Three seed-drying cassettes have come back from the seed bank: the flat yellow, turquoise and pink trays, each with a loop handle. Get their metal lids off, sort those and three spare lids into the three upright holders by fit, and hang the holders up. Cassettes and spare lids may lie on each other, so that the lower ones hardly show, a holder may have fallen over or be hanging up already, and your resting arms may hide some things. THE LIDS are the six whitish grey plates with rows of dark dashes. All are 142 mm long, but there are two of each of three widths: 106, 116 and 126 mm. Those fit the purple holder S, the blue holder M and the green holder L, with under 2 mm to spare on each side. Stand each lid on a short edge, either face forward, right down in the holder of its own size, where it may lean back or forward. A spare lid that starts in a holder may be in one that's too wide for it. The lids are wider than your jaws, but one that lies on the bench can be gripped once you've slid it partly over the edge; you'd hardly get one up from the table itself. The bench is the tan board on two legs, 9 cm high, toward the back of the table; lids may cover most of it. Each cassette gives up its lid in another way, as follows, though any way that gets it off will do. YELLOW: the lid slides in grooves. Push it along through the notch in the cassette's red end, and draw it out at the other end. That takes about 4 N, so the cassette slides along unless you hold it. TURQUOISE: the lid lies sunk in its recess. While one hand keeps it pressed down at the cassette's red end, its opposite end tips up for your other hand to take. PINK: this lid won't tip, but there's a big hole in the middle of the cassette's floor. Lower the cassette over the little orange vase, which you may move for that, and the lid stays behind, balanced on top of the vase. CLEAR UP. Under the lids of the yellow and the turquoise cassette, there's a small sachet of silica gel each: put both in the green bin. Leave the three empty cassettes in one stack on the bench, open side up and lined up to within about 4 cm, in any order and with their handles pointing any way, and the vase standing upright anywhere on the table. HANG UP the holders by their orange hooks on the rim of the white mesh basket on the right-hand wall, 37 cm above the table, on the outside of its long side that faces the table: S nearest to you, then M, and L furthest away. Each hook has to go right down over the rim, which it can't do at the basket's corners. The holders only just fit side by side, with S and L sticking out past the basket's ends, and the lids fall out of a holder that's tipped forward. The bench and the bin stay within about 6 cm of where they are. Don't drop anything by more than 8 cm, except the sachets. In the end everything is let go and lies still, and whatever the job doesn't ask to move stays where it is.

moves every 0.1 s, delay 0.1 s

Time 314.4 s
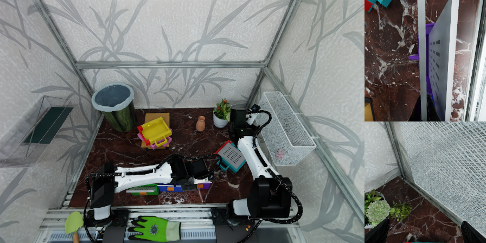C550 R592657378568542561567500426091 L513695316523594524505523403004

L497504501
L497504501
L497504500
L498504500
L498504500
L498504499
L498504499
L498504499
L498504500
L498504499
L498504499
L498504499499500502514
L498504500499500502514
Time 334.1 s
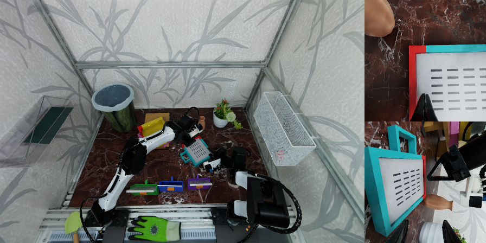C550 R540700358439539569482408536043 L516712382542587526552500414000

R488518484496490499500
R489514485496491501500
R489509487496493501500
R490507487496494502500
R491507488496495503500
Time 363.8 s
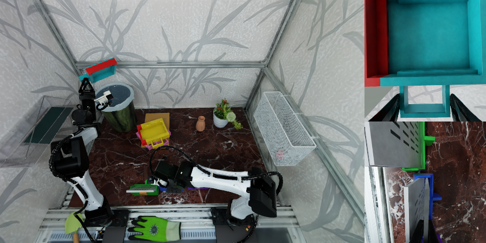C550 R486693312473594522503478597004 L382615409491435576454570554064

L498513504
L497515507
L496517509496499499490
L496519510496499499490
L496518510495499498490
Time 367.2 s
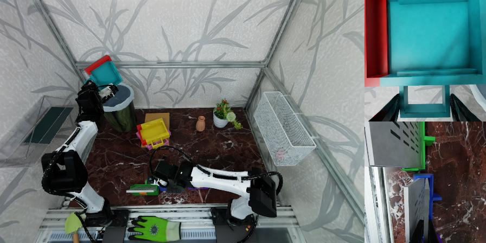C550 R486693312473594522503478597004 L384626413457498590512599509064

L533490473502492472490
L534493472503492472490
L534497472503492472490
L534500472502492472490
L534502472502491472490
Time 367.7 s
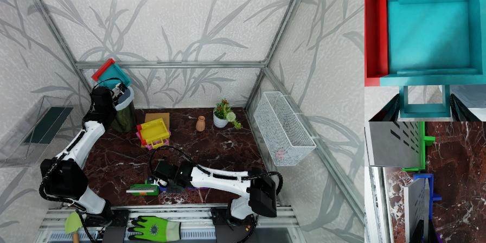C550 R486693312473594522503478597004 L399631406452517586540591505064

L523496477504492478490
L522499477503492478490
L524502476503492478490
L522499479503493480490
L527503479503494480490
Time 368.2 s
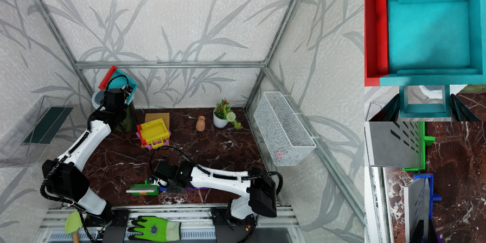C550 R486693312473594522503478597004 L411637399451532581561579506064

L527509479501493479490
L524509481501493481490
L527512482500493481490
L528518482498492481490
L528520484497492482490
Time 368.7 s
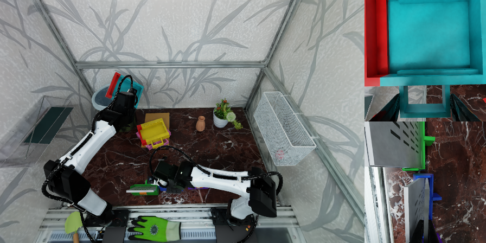C550 R486693312473594522503478597004 L421643392455544578576564508064

L529523482496492482490
L530524480495491481490
L528521480496492482490
L531522479495492482490
L532524478494492481490
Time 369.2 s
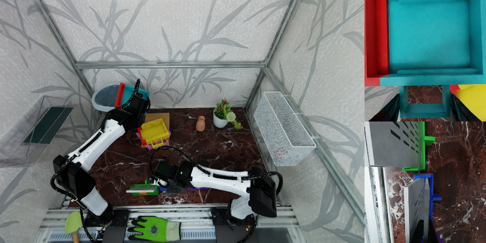C550 R486693312473594522503478597004 L433652386458556571587549512064

L531522480494493483490
L532524478492492482490
L533525476491491482490
L530521478492492484490
L531523476491492484490
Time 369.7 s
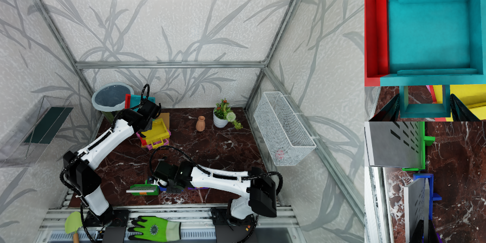C550 R486693312473594522503478597004 L445660380466569564593531517064

L531524475490491483490
L527520478491492486490
L527520478491491486490
L525519478490491487490
L524518479490491488490
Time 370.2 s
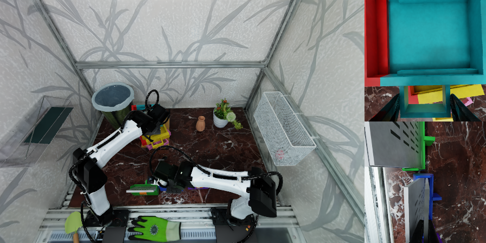C550 R486693312473594522503478597004 L455668374473579555596516524064

L517514483492494491490
L514513484492495493490
L512512485492495494490
L512512486492496494490
L512512486492496495490
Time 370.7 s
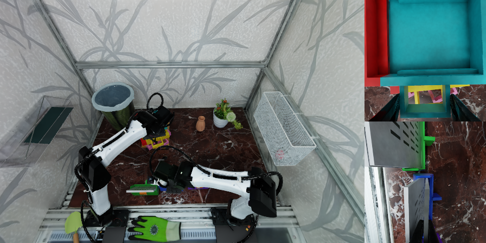C550 R486693312473594522503478597004 L462672371479585548595506531064

L510510487493497496490
L508508488494498497490
L508508489494498497490
L507509489494497497490
L507510490493497497490
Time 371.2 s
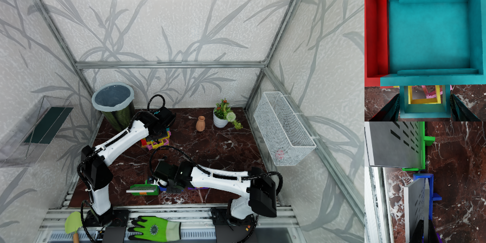C550 R486693312473594522503478597004 L464675369483588544594501535064

L506508490494498499490
L504505491495500500490
L502503491496500501490
L502502491496501501490
L502502491496501501490
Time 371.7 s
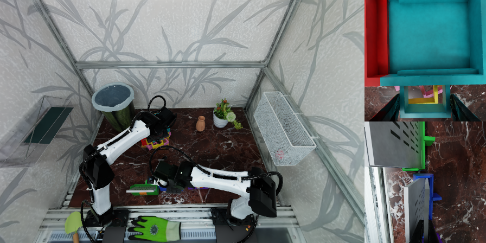C550 R486693312473594522503478597004 L465677369484589542593499537064

L502502491496501501490
L502502492497500501490
L501502495
L499502497
hold
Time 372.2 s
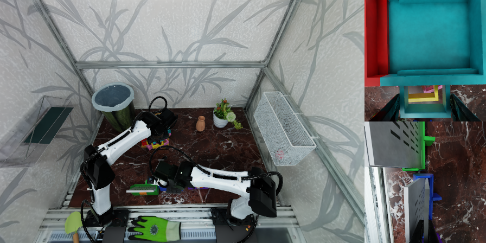C550 R486693312473594522503478597004 L466677367483590540593501536064

hold
hold
hold
R501500500499500500515 L499501502501501501490
R501500500499500500515 L498501503503501502490
R502500500499500500512 L499505502503501502490
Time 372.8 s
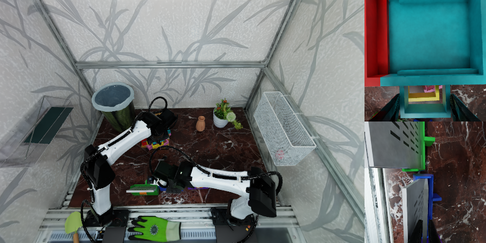C550 R485694312473594522502478597012 L466677367483590539593501537064

R503497498 L500509502503501502490
R505493497 L498509501502501502490
R506489497500501500500 L498506501
R508480495 L498504500501501501528
R510471493 L498503499501501501528
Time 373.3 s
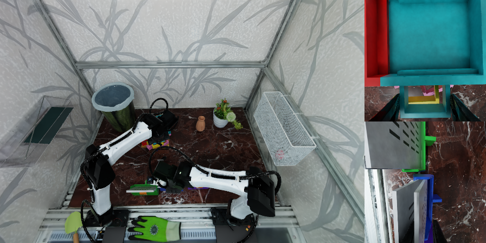C550 R486694312474594522502478598018 L466679368482590541593502536068

R508465494 L498502498500501501519
R506463493 L497502498
R505473494 L497497496
R505482495 L498491495500500501500
R505487497 L500478491
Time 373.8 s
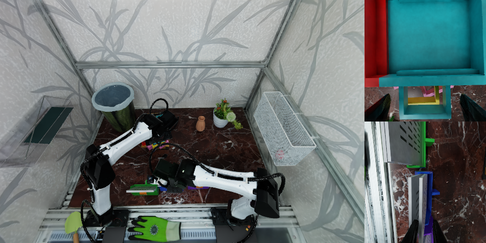C550 R487687310474594522501478598018 L466680368482590541593502536090

R503488498 L503466488500500499500
R501487499 L503467480496504497500
R500487499 L499478472492507496500
R500488499 L490499461487508497460
R500491499 L485509456485509497460
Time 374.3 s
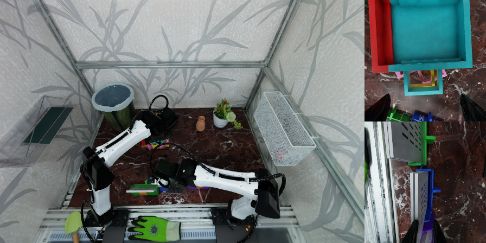C550 R488685310475594521502479598018 L468672363486591539594500533081

R500496500 L484515458486509497463
L486518462487509496483
L487521464488508496491
L488521467489508495500
L489522469489507494500
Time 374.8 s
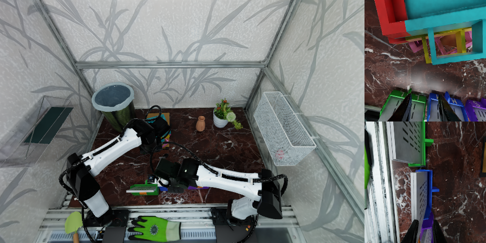C550 R488683309473594522503478598018 L461680347490597524597505524035

L489523470490507494500
L489524471490507494500
L491526471490508494500
L493528472489508494500
L495528473489508494500
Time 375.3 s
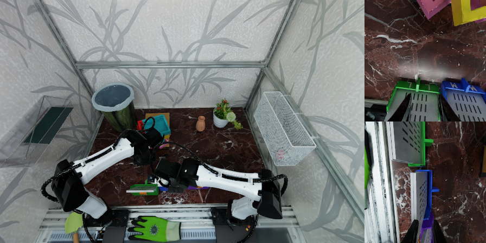C550 R488683309473594522503478598018 L455690334494599511599504516035

L497530475489508495500
L498529479490508495500
L499526483492507495500
L500521486493506495500
L501513491495504496500
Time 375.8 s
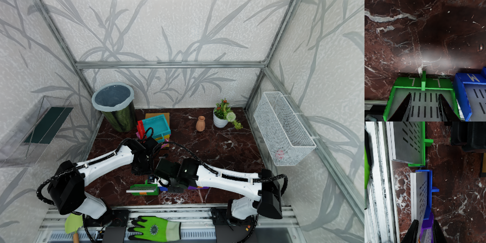C550 R488683309473594522503478598018 L452703325497600498600503507035

L501511493495503497500
L500511493495502498500
L498513491495502499500
L497514491494502500500
L497513492494501500500
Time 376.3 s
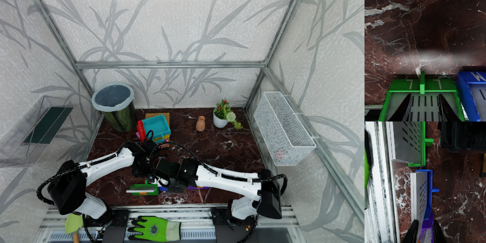C550 R488684309474594522503478598018 L452707323499600496600501504034

L497513492494501500500
L496513491494501500500
L496512492494501500500
L497509493495501500500
L498507494496501500500
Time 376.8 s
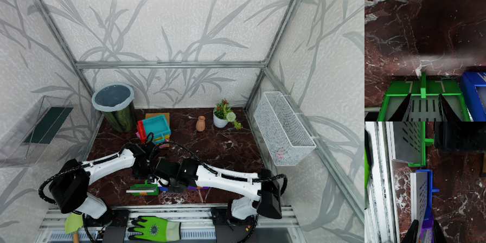C550 R488684309474594522503478598018 L452710322499600493600501502034

L498505495496500500500
L497505494496500501500
L497504494496500501500
L497504494496500501500
L497504494496500501500
L497503495497500501500
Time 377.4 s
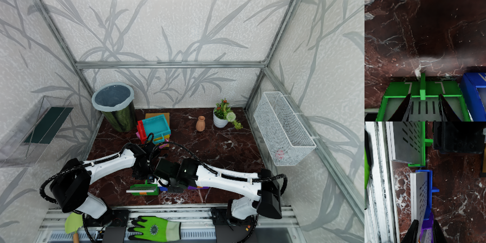C550 R488684310474594522503478598018 L452711322500600492600501502034

L497501497
L498500498
L498500498
hold
hold
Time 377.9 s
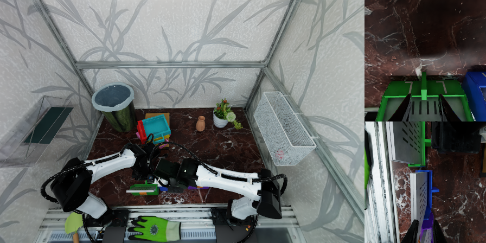C550 R488684310473594522503478598018 L452711321499600490600501502034

hold
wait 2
L500504500
L501508500
L502517500
L504524501
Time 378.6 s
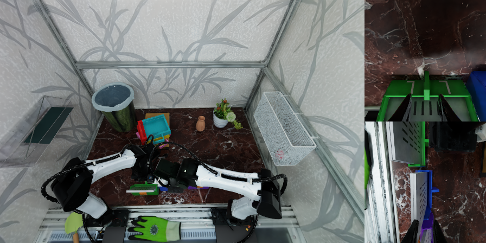C550 R488684310473594522503478598018 L450713320498599488600503502034

L505523502502500498500
L506518504503500497500
L507509505503500497500
L506504504503500497500
L506502504502500498465
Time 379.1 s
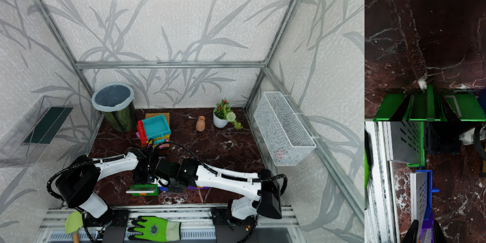C550 R488684310473594522503478598018 L450720319497599488600503502034

L505501504502500498465
L505500503502500498487
L503500503502500500493
L502500503501500500493
L502500502501500500493
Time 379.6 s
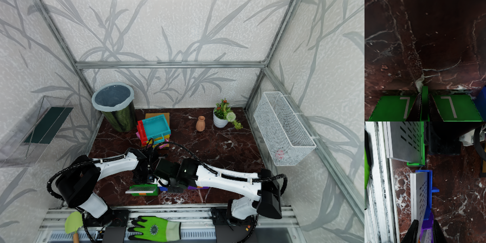C550 R488684310473594522503478598018 L451720319499599488600501502008

R505495497500499501500 L501494502
R510489495500499503500 L501489502
R520475490501499508500 L501476502501502500493
R531463486502499512500 L500464502501504500493
R538461483502499513500 L499460503502510500493
R539467482501499511500 L497463503502516499493
R532481484500499506500 L494472500500517500493
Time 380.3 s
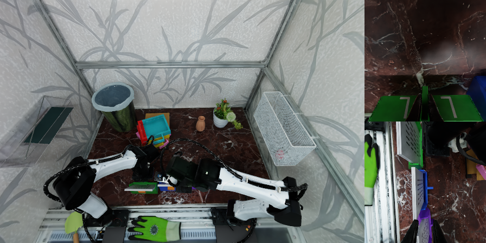C550 R495669307458587527507474596018 L451714321498600490600501498008

R529488486499499504500 L492478499499520501493
R527489487499499504500 L492480501499523500492
R519497492502493503500 L494479503500527499492
R510505497504487502500 L495479505501528499492
R501517508508483503500 L497479506501528499492
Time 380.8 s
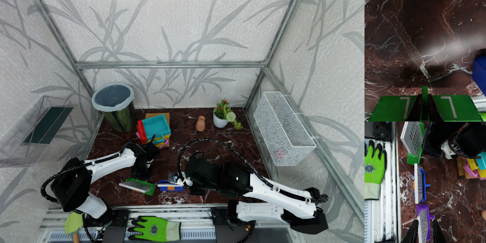C550 R503660303448580528506471595018 L449710320495599489596502472008

R494521518511480506500 L498479506501529499492
R490518523515479511500 L500479505501529499492
R486510525517478515500 L500480504500529500492
R482505524519478517500 L502481504500529500492
R480503525520478518500 L503482504500530500492
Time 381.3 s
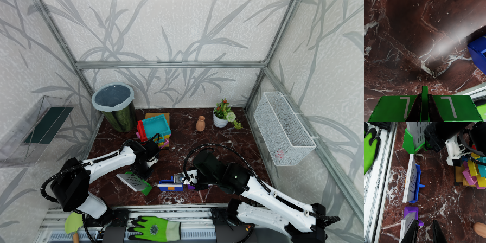C550 R505670312440575528492460591018 L449706323493599492581501442008

R480502524521477518536 L505483504500530501492
R480500524521478519536 L505484503499530501492
R480498522522478519518 L506484504500530501492
R480498522522477518500 L506483504500530501492
R481498521522478518500 L507483504500530501492
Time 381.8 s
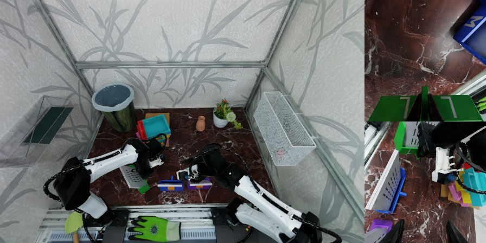C550 R501676324424559528483441579053 L452703324491599495557500418008

R483496521522478518500 L507483504500530501492
R485496518522479518500 L508483504500530501492
R488495517523479518500 L507483504500530501492
R489496516523479517500 L507483505501530501492
R489496515523480517500 L507483505501530501492
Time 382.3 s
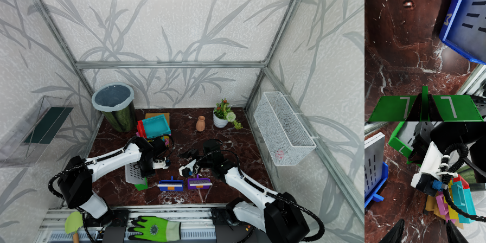C550 R497681335411541521480424562053 L456700326490599497525500403008

R488497514524481516500 L507483505501530501492
R488498512524481515500 L508483506501530501492
R485499510524482515500 L508483506501530501492
R483499510524483514500 L508483506501530501492
R479497508525484515500 L508482506501530501492
